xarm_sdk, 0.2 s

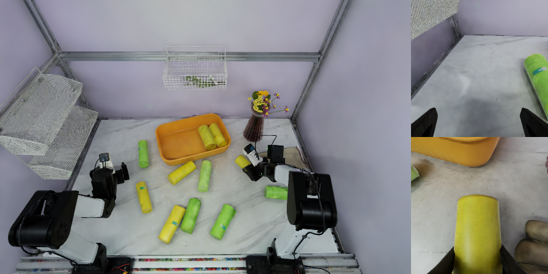R 391 -261 42, 54 41 -74, 60 -80 -1, 43. L 375 346 87, 89 28 -36, 27 -96 -10, 94. Camera -114 -58 883, 63 -1 -77, -1 -100 0
right.set_servo_cartesian([391.3, -260.7, 42.4, -179.4, -42.4, 36.5])
right.set_gripper_position(384)
left.set_servo_cartesian([375.0, 346.3, 87.2, -165.1, -68.0, 1.6])
left.set_gripper_position(850)

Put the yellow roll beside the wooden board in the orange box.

right.set_servo_cartesian([409.7, -234.0, 121.3, -180.9, -44.5, 34.4])
right.set_gripper_position(140)
left.set_servo_cartesian([375.0, 346.3, 87.3, -165.1, -68.0, 1.6])
